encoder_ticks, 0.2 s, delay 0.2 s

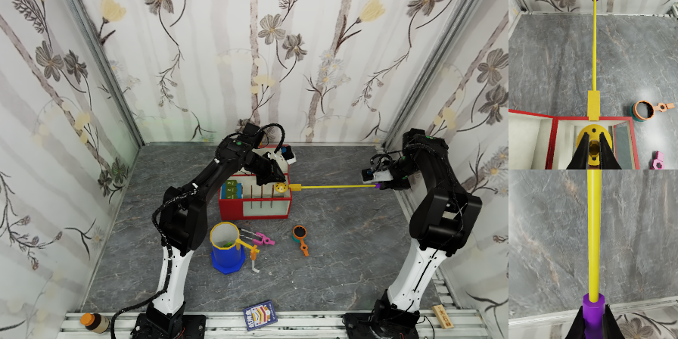R joints -16 118 109 -73 -9 -108, 420 -401 137, 16 11 -98, 99 3 17, 15. L joints -27 124 116 -52 42 48, 413 -31 188, 2 -75 -66, -100 -3 1, 11. Camera -123 75 891, 63 -2 -77, -1 -100 1
1861,3389,3287,1216,1949,816,15,1739,3464,3373,1457,2528,2597,11

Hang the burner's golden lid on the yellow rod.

1861,3389,3287,1216,1949,816,1,1739,3456,3316,1515,2526,2597,1
